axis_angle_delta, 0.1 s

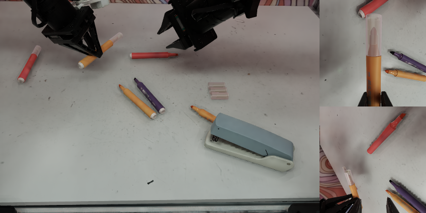R 351 -26 110, 43 55 -71, -50 -52 -70, 32. L 341 126 81, 11 -48 -87, -53 -77 36, 14. Camera -142 9 411, 70 -4 -71, -2 -100 3

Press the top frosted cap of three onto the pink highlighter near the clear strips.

right position: -0.2 -5.6 -1.8; rotation: -0.90 0.41 0.16 15.8; gripper: 3.2
left position: 0.4 4.5 -1.1; rotation: 0.57 -0.12 0.81 13.4; gripper: 0.0
